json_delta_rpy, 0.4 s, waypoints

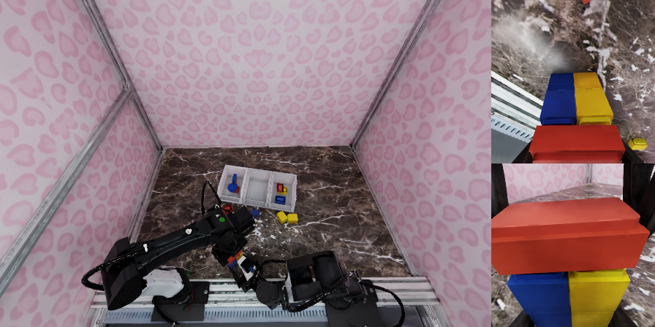R 94 99 29, 69 69 -21, 71 -71 0, 63. L 106 113 104, -7 -11 -99, 70 -71 3, 63. Camera -116 58 889, 64 1 -77, -1 -100 -1

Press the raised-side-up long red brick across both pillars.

{"right": {"position": {"x": 0.0, "y": 0.2, "z": 0.1}, "rotation": {"roll": -0.1, "pitch": -0.1, "yaw": 0.0}, "grip": 0.64}, "left": {"position": {"x": -1.3, "y": 4.1, "z": -12.1}, "rotation": {"roll": 3.0, "pitch": 1.6, "yaw": 0.9}, "grip": 0.24}}
